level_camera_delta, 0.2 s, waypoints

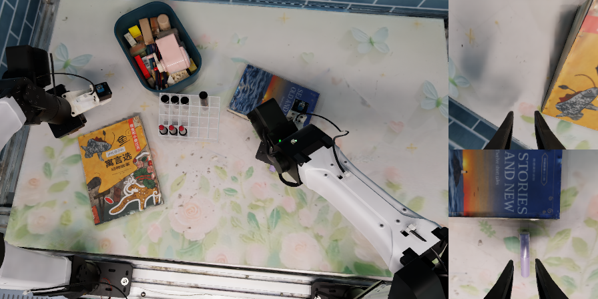R 132 701 159, 10 96 25, 93 0 -36, 27. L -353 693 245, -2 98 21, 45 19 -87, 27. Camera 750, 0 97 23, 100 0 0

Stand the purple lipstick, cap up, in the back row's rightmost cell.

R500503501494499503508 L500500500500500500500
